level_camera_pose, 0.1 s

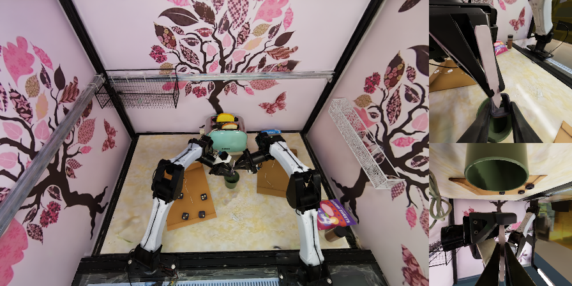R 98 727 475, -91 36 -20, 21 0 -98, 9. L 73 772 473, 87 34 -36, -38 1 -92, 31. Camera 907, 0 76 65, 100 0 0
R524682369409536480521500402009 L518693368587534464462501408031

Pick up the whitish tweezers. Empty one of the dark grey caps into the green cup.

R522680370409536481525514404000 L518693368586536464462499408020
